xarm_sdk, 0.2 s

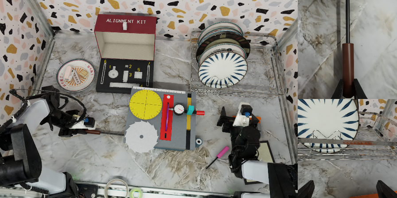R 351 -310 88, 96 -9 -26, -8 -100 5, 93. L 234 294 41, -3 -49 -87, -100 3 1, 16. Camera -7 22 887, 43 2 -90, 8 -100 1
right.set_servo_cartesian([350.6, -309.7, 87.8, 168.4, -74.3, 6.7])
right.set_gripper_position(850)
left.set_servo_cartesian([233.6, 293.9, 41.1, 179.1, -29.4, -91.3])
left.set_gripper_position(150)

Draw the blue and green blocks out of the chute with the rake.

right.set_servo_cartesian([350.7, -309.7, 88.0, 168.7, -74.4, 6.3])
left.set_servo_cartesian([239.1, 276.9, 43.0, 180.3, -29.5, -90.4])
left.set_gripper_position(0)
